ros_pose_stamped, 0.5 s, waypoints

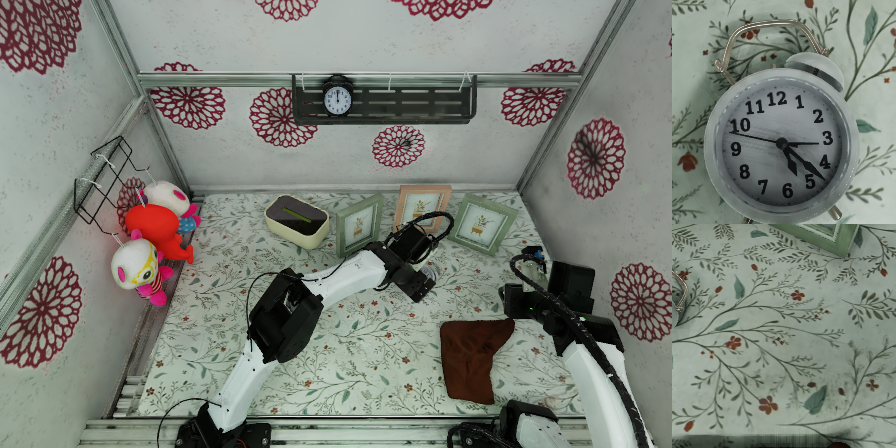R 268 -340 172, 69 0 -72, -1 -100 -1, 44. L 363 -136 79, 35 -41 -84, -77 -64 0, 91. Camera -124 59 886, 64 0 -77, 0 -100 -1
right_pose: {position: {x: 0.2676, y: -0.3402, z: 0.1721}, orientation: {x: -0.928, y: 0.006, z: -0.373, w: 0.001}}
right_gripper: {position: 0.0438}
left_pose: {position: {x: 0.3634, y: -0.1360, z: 0.0792}, orientation: {x: 0.869, y: -0.407, z: 0.257, w: 0.118}}
left_gripper: {position: 0.0906}

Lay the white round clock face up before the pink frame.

right_pose: {position: {x: 0.2675, y: -0.3401, z: 0.1721}, orientation: {x: -0.928, y: 0.006, z: -0.373, w: 0.001}}
right_gripper: {position: 0.0441}
left_pose: {position: {x: 0.2986, y: -0.0585, z: 0.1406}, orientation: {x: 0.867, y: -0.406, z: 0.262, w: 0.124}}
left_gripper: {position: 0.0908}
